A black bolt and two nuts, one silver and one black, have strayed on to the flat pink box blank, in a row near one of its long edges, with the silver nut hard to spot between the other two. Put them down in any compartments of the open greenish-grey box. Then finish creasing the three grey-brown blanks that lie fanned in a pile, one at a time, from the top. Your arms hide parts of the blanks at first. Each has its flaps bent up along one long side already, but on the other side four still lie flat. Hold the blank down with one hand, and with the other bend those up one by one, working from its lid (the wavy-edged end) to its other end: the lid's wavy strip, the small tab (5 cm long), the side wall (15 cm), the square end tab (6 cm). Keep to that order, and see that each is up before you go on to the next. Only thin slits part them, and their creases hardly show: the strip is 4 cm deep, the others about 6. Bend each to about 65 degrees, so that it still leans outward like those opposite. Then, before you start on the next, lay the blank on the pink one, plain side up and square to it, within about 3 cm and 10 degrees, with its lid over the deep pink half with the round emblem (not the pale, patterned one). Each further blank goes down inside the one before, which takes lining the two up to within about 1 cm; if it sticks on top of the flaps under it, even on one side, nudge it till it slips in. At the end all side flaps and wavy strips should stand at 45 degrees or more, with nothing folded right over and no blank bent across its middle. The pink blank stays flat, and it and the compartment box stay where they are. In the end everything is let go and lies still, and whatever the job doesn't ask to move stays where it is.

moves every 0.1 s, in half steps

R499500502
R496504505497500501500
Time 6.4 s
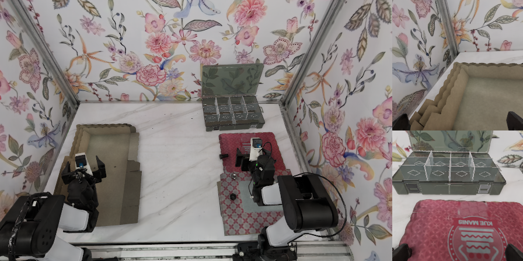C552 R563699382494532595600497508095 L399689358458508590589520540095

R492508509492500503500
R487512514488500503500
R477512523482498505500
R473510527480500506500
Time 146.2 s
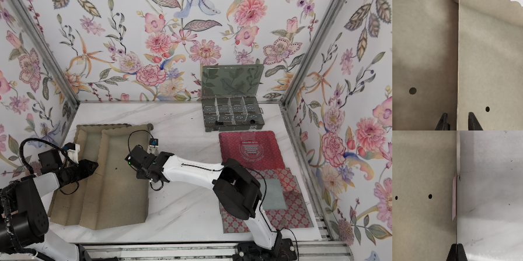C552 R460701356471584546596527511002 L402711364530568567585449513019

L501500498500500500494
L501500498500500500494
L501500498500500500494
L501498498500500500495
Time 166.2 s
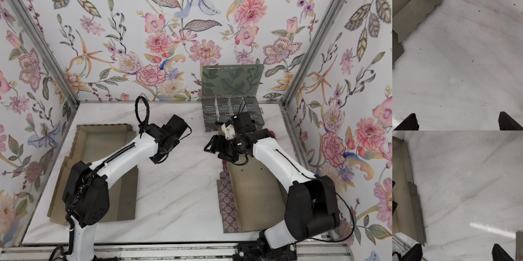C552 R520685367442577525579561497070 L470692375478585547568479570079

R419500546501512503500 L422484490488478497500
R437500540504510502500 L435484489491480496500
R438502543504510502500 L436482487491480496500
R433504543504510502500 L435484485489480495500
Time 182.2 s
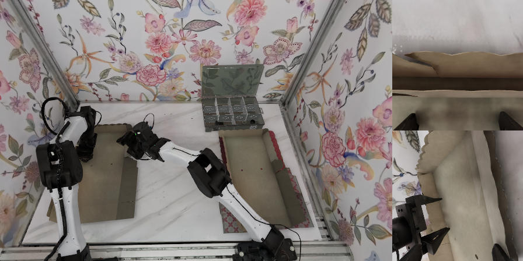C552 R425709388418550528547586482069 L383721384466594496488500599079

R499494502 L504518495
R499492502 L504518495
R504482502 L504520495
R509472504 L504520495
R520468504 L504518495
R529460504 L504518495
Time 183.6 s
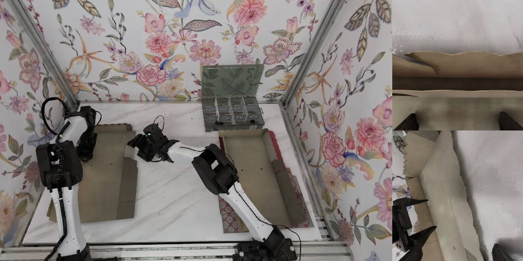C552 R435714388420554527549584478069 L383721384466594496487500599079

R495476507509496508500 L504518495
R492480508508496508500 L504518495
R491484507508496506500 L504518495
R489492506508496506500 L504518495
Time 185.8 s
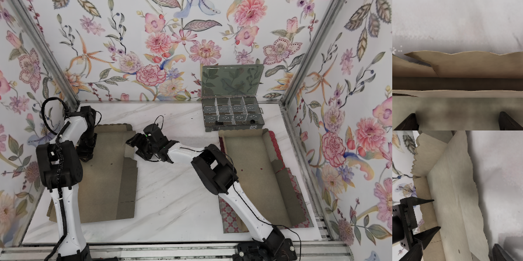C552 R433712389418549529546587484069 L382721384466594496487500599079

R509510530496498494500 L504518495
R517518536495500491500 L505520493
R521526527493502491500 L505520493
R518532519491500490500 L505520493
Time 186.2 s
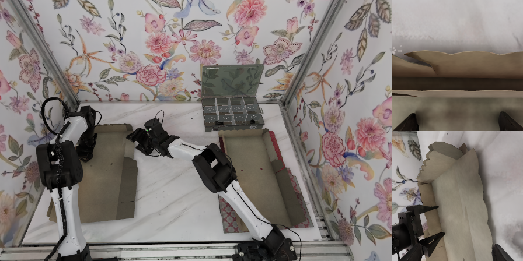C552 R434711395418549529546587484069 L382721384466594496487499599079

R511534509491500490500 L505520493
R506532507492498492500 L505518493
R505532504494500493500 L505520493
R504532502494500493500 L505520493
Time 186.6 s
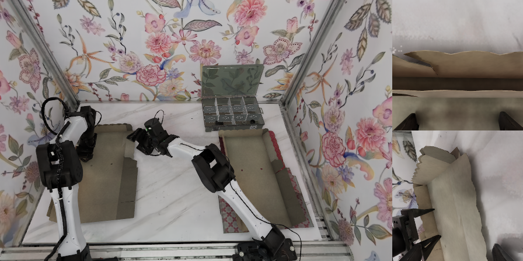C552 R433714396418550528548586484069 L382721384466594496487499599079

R504532502494500493500 L505518493
R504526502495500496500 L505518493
R507522499495502496500 L505520493
R508522497494502493500 L505518493
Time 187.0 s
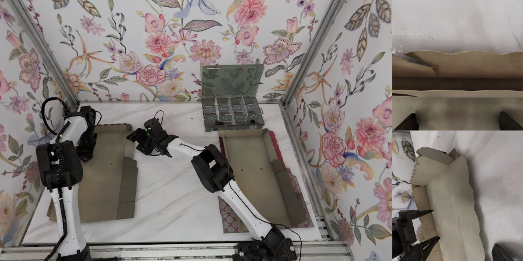C552 R433715397418550528548586484069 L382721384466594496487499599079

R508522497494502493500 L505520493
R508522497494502493500 L505518493
R508522497494502493500 L505520493
R508522497493502495500 L505518493
R508522497495500496500 L505518493
R508520497495500496500 L505518493
R508522497495500496500 L505518493
R508520497495502496500 L505520493495502496500
R508520497495500496500 L505518493
R508520497495500496500 L505518493
R506520496495500496500 L505518493
R507520499495500496500 L505518493
R507518499495500496500 L505520493
R505518498495500496500 L505520493
R505518498495502496500 L505518493
R503518497 L505518493
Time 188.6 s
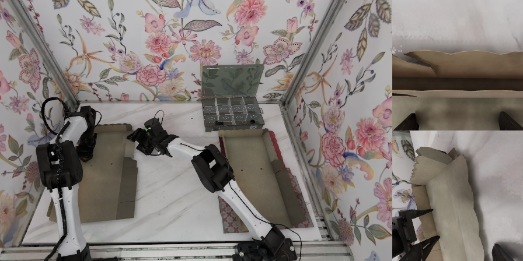C552 R433715397418550527547586483069 L382721384466594496487499599079

R503516497 L505518493
R503516497 L505520493
R503514499 L507518494
R503514499 L505518493
R503514499 L505518493
R503512497 L505518493
R503512497 L507520494
R503512497 L507518494495500496500
R503512497 L505520493495500496500
R503512497 L505518493495502496500
R503512497 L507520494495502496500
R503512499 L507518494495502496500
R503512497 L507518494495500496500
R496512489499498497500 L504518495495502496500
R489512480499496497500 L502516496495502496500
R482512471499494497500 L503516497495502496500
R479512467499494497500 L503516497495500496500
R478504464499494497500 L502516496
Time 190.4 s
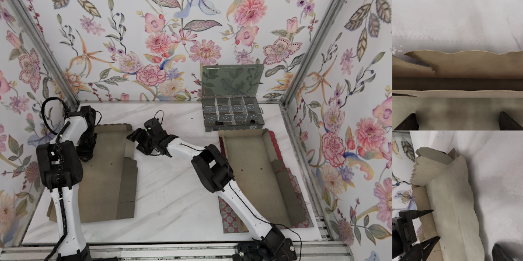C552 R432715397418550528547586483069 L382721384466594496487500599079

R480496465499492497500 L503516497
R482496466499492497500 L503516497
R484490467497492497500 L503516497
R482484466496490498500 L503516497
R482482466496490498500 L502516496
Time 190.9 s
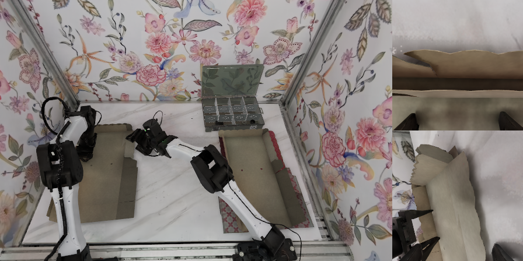C552 R432715396419551529548586483069 L382721384466594496487500599079

R483476464496490498500 L502516496
R481470463498490499500 L503516497
R481468463498490499500 L503516497
R481468463498490499500 L503516497
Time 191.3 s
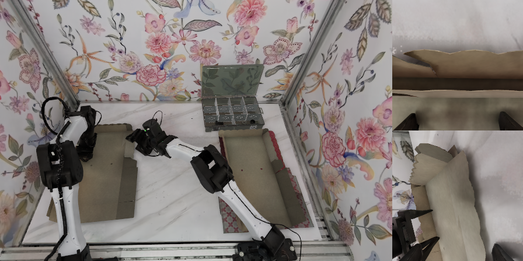C552 R432715396419551529548586483069 L382721384466594496487500599079

R481468463498490499500 L503516497
R481468463498490499500 L503516497
R480468465498490499500 L503516497
R482468466497490501500 L503516497
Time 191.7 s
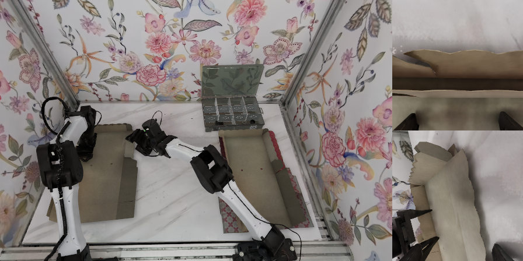C552 R432715396419552529549586483069 L382721384466594496487500599079

R482468466497490501500 L503516497
R482468466499490502500 L502516496
R482468466499490502500 L503516497
R481468468499490502500 L503516497
R481468468499490502500 L503516497
R482468466499490502500 L503516497
R481468468499490502500 L502516496
R481468468499490502500 L503516497
R500500500500500500500 L500500500500500500500
hold
hold
R497498497
R497498497
R500500500
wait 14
R496502498 L500508500
R494504498 L501514498
R494506499 L503516499
R490506498 L503516499
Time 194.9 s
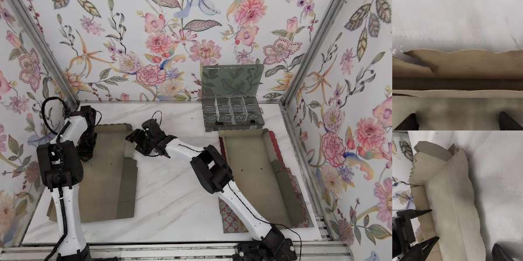C552 R431715396419552529549586483069 L382721384466594496487500599079

R487506499 L501516498
R484506497 L503516499
R481506494 L503516499
R484506491 L501516498
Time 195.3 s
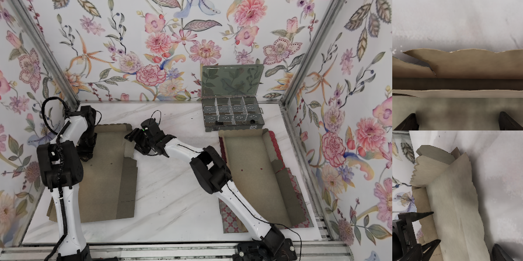C552 R430715397419551529548586483069 L382721384466594496487500599079

R488506488 L503516499
R490506487 L503516499
R490506487 L503516499
R490506487 L503516499
R490506487 L503516499
R490506487 L503516499
R490506487 L503516499
R490506487 L503516499
R490506487 L503516499
R490506487 L503516499
R490506487 L503516499
R490506487 L503516499
R488504488 L503516499
R487502490 L503516499
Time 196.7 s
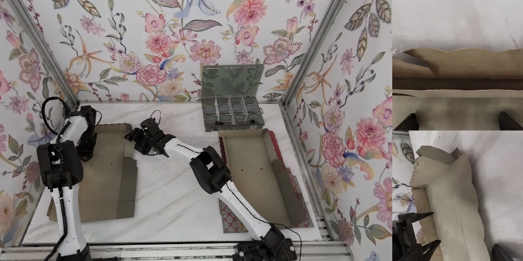C552 R430715397419551530548586482069 L382721385465594496487500599079

R487498490 L503516499
R488494488 L503516499
R489490486 L503516499
R489486486 L503516499
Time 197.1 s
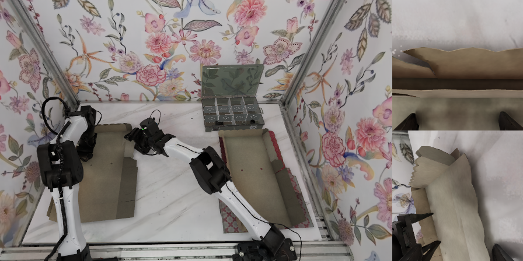C552 R430715397420552530549585482069 L382721385465594496487500599079

R489482484 L503516499
R488478482 L503516499
R486474481 L503516497
R485470478 L503516497
R487470479 L503516497
R487470479 L503516499
R487470479 L503516497
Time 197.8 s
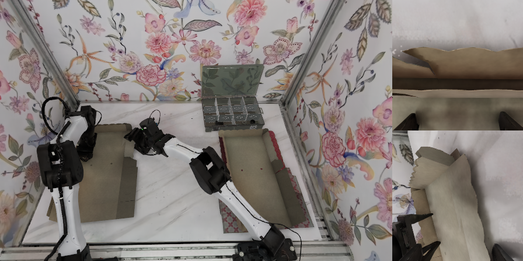C552 R430715397420552530549585482069 L382721385465594496487500599079

R487470479 L503516497
R487470479 L503516497
R487470479 L503516497
R487470479 L503516497
R487470479 L503516497
R487470479 L503516497
R487470479 L503516497
R487470479 L503516497
R487470479 L503516497
R487470479 L503516497
R484464482 L503516497
R480456485 L503516497
R480456485 L503516497
R481456489502496505500 L503516497
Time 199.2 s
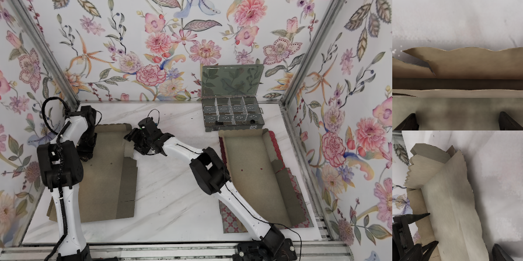C552 R430715397422556529552583479069 L382721385465594496487499599079

R482456490504494506500 L503516497
R480456491505494509500 L503516497
R479454493507494509500 L503516497
R479454493507494509500 L503516497
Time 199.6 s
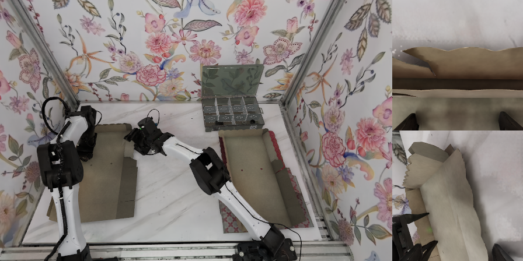C552 R430715396423557529553582479069 L382721385465594496487499599079

R481456494507496509500 L503516497
R482458497507496509500 L503516497
R483458499507496509500 L503516497
R485460500507496509500 L503516497
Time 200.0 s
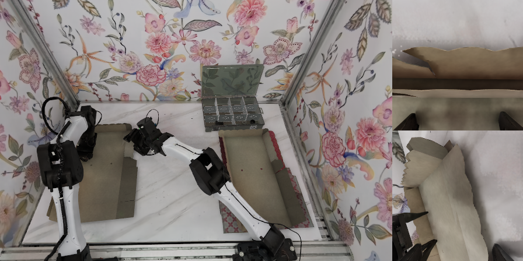C552 R429715395423558528554582478069 L382721385465594496487499599079

R484460502507496509500 L503516497
R485460504508498512500 L503516497
R487462505508498512500 L503516497
R487462505509498510500 L503516497
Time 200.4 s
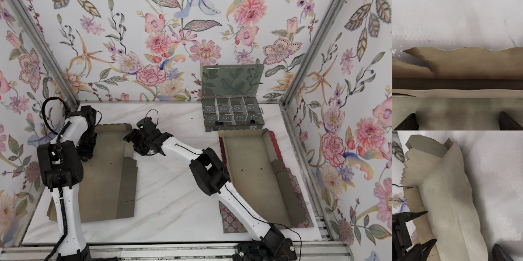C552 R429715395423558528554581478069 L382721385465593496487499599079

R488464503509498510500 L503516497
R487464505509498510500 L503516497
R488466503507498509500 L503516497
R492470503506498507500 L503516497
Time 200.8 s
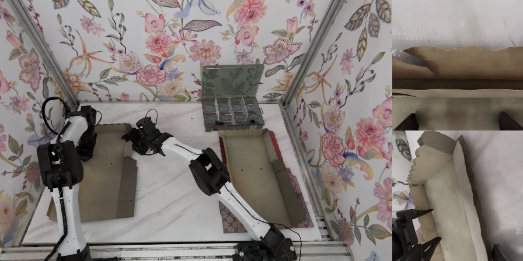C552 R427713395421554528551584481069 L382721385464593496487499599079

R500480504 L505516498
R509490510 L505516498
R513492515 L505516498
R512492512 L505516498
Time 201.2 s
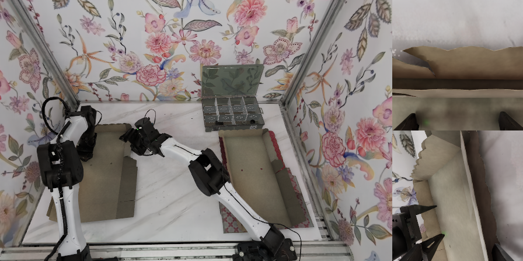C552 R426712394420553527550585483069 L382721385464593496487499599079

R509494508 L505516498
R509494508 L505516498
R509494508 L506516496
R508496508 L505516498
R507496505 L505516498
